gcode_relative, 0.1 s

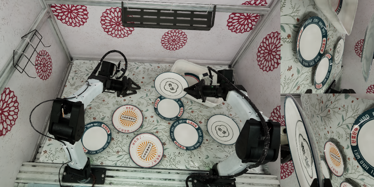R 389 -177 191, 32 82 -47, -19 -43 -88, 4. L 391 82 172, 14 -88 -46, 6 -46 89, 38. Camera -117 49 900, 56 1 -83, 5 -100 2

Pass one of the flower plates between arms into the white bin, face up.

T1 G91 G1 X1.9 Y-6.0 Z4.5 A-0.3 B-0.1 C-0.8 S0.0
T2 G91 G1 X0.2 Y-0.4 Z0.3 A0.1 B-0.2 C0.1 S38.5
